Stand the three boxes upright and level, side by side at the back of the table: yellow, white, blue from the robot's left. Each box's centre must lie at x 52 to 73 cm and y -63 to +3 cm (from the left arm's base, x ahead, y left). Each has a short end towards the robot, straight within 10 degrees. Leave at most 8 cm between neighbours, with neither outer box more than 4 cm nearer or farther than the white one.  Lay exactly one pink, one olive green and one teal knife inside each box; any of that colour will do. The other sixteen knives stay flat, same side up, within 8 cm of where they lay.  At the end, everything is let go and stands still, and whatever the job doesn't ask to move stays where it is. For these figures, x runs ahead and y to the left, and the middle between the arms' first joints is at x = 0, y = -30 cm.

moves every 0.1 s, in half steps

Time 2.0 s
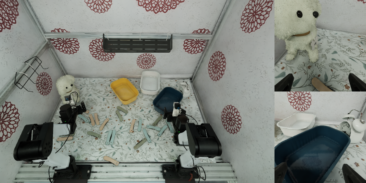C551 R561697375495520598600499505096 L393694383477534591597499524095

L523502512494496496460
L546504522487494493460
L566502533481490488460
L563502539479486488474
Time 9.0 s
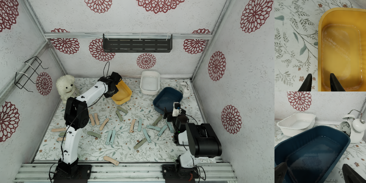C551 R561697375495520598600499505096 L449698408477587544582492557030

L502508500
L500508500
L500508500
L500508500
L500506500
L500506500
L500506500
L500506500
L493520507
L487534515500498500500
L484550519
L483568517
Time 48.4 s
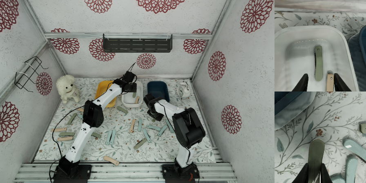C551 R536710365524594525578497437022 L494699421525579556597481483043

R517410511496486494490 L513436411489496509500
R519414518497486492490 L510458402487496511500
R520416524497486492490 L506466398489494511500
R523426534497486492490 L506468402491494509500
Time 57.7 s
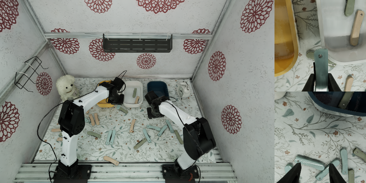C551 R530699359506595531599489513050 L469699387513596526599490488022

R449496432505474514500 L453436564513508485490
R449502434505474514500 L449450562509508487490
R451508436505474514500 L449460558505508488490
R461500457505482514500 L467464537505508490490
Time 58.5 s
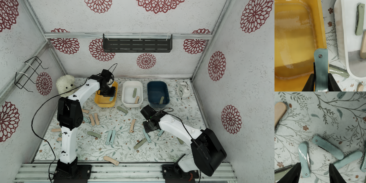C551 R522705341495595530594495532050 L455697402520594527598484485022

R471496482505488512500 L480466522507504493490
R473496484505490512500 L489468517507504493490
R473496484505490510500 L495470514507504493490
R475494484505490510500 L495468516507502493490
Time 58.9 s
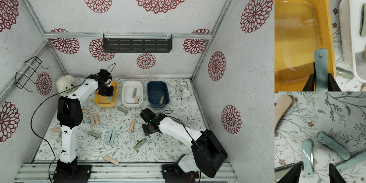C551 R520707338492595530593496536050 L452699403521594526597483484022

R477492486505492510500 L493466517509502493490
R479492486505492510500 L492466519511502493490
R477494486505492510500 L492466519511502493490
R481492490503494510500 L494464520511500493490
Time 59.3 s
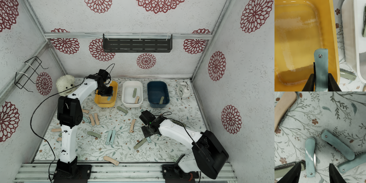C551 R519709336491595530592497539050 L451700404521594526597482484022

R482488495503496510500 L497464516509500493490
R484484499503496510500 L501462514509500493490
R484484499503496508500 L501460512511500493490
R486484497503498508500 L503456512510500495490
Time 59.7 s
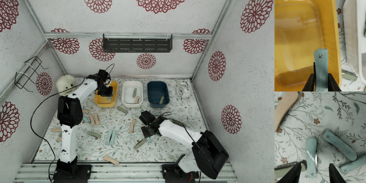C551 R518709336490595530592498539050 L450701404522594525597482484022

R486484497503498508500 L501456512510500495490
R488486497504498506500 L501458510510500495490
R490492499 L499462508508500495490
R496498500 L500468506506500496490
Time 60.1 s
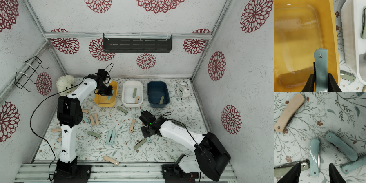C551 R517707336487594531591500541050 L450700405523594527597481484022

L502470504506500498490
L502472502506500498490
L500482496
L500494496
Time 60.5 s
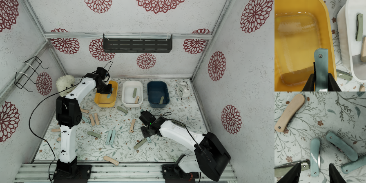C551 R517707336486594531591500541050 L450695407524592530597480483022

L500504496
L500512496
L500514496
L500512496
L500512496
L500512496
L500512496
L500512496
L500512496
L500510498
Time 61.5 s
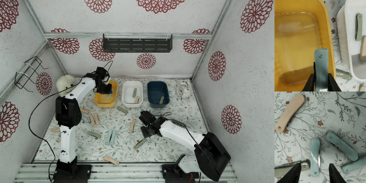C551 R517707336486594531591500540050 L450695406524592530597480483022

L500508498
L500506500
L500506500
R491524507500498500494 L500532500
R485546517500498500494 L500558500498502500490
R485564517 L500580502
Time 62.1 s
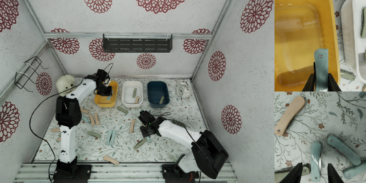C551 R516711337486594531592500540045 L450701404524593527597480484022

R487568513 L503582510
R489552509 L505576518508504499490
R489538509 L504572520508504499490
R492532505 L506552523510502499490
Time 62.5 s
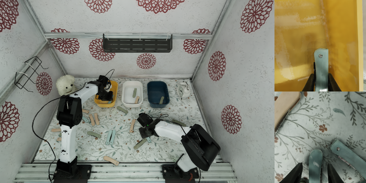C551 R514718339486594531591500540045 L450714403523594525597481483022

R496532504 L506538523510502497490
R500526500 L504520520508502497490
R500518498 L505510518508502499490
R502512496 L503506514
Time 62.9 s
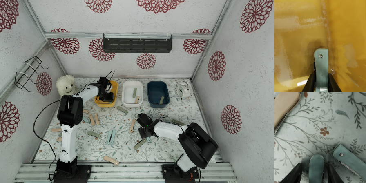C551 R513720340485593532591500540045 L450716404524593528596480482022

R504512494 L501506510
R507512493 L501508508
R507514491 L500508506
R505512492496498498460 L500508504500500500514
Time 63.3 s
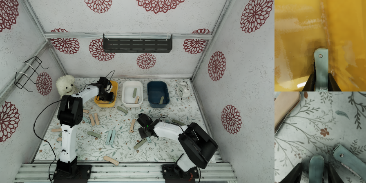C551 R513720340485593533591500540034 L450716405524592529596480482022

R505512492496498498460 L500508502500500500508
R507512491496498498477 L500504502500500500506
R507510491496498498479
R507510491496498498479
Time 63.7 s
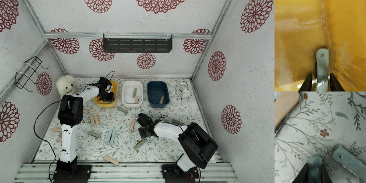C551 R513720340485593533591500541022 L451717405524592529596480482029

R507510491496498498479
R507510491
R500486506 L498474500
R492460521 L498448498
R485440537496502500490 L496422498
R476424552500504504490 L494400500
R477420558502506506490 L483394493502490500509
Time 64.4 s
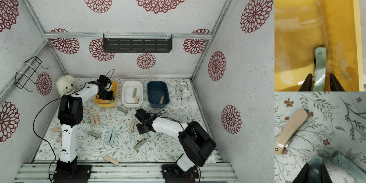C551 R509713345484593532591502540022 L450712405524593527596481482031

R482424555500508506490 L471390484502480502509
R484426553500508506490 L458394477502466504506
R482424553500508506490 L448398476504456506500
R482424553500508506490 L438412473504448506500
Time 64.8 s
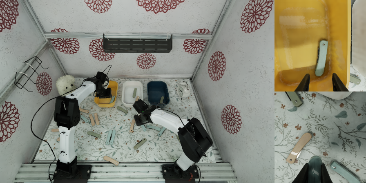C551 R505703354482593533593505537022 L446702403519594529598482494038

R482424555500508506490 L430430466501444508500
R481428557499510508490 L425454460497442508500
R481432561499510508490 L425464460497442510500
R479442565499512508490 L425468460499442510500
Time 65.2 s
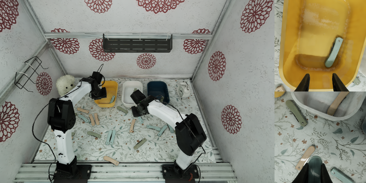C551 R500694364480592534594507535022 L437699398508595529597486519038

R476448570501512508490 L425466460501442510500
R474460574501512508490 L423464462503442510500
R474468576501512510490 L423464462503442510500
R471474580501512510490 L423468462503442510500
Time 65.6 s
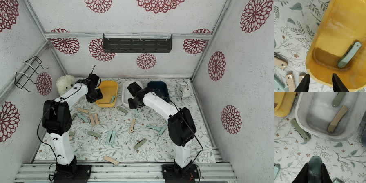C551 R494691375479591535595510531022 L427699393497596528590490543038

R471476580501512510490 L423474460501442510500
R471476582503512510490 L425480458501442512500
R471476582503512510490 L425484458501442512500
R473476582503512510490 L427490456501442512500
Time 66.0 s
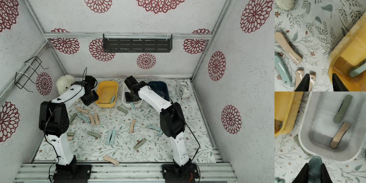C551 R488691388477590537595513528022 L418701389487596524576495565038

R473476580501512510490 L429492458503444512500
R488478555501510508490 L446484468503456510500
R492484546499510508490 L452484474505460510500
R497490538500510506490 L458482479505464510500
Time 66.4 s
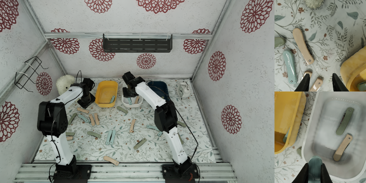C551 R483691397476589538596516525022 L411704385480596519562498579038

R490488547501510508490 L458488475503466510500
R497490538502510506490 L462486479503470510500
R502496528500508506490 L466488479503474510500
R506498521500508506490 L470490479503476510500
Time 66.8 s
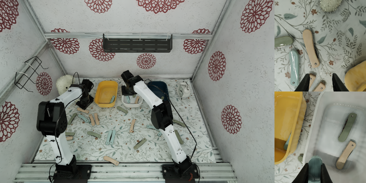C551 R481693401475589538596517523022 L407706383476596516552499585038

R506496521502508506490 L470492479501478510500
R504494522504508506490 L471490484503478510500
R502494524505506506490 L471490488503480508500
R502496526505506506490 L473494486501480508500
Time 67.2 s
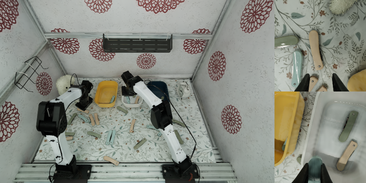C551 R481695402475590537596518521022 L405707382474595514545499589038

R502498526505506506490 L473496484501482508500
R502496524505506506490 L477494486499486508500
R504492522505506506490 L481494486499488508500
R506488521505506506490 L483490491499492508500
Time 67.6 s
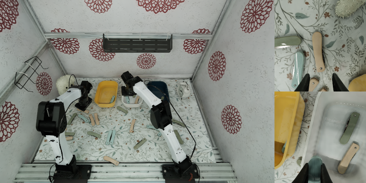C551 R480696403475589538596518521022 L404707381473595513541499591038

R507488517504506506490 L485490491499492508500
R507488517504506504490 L485490491499494508500
R507486517506506504490 L485490491499494508500
R507486517506504504490 L487490491499496508500
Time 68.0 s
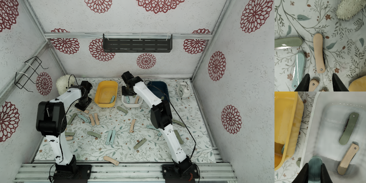C551 R481697404474589539596519519022 L403707381471595513540499592038

R503486512504502504490 L491492489498496506500
R502490504 L495494492
R498490500 L496494494
R496490498 L500494498
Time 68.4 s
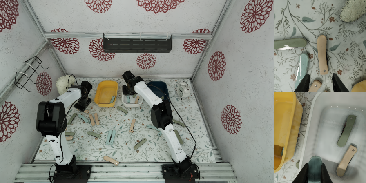C551 R481696405474588539596520518022 L402707380469594511538502592038

R496492498 L500494500
R496492500 L502494502
R496492500 L502494504
R498492500 L502494504
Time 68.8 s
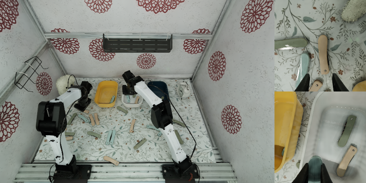C551 R481696405473588540596521519022 L402707379468594511538502592038

R500494500 L502494504
R500496498 L502494504
L502494504
L502496504
L502494504
L502496504
L502496504
L502496502
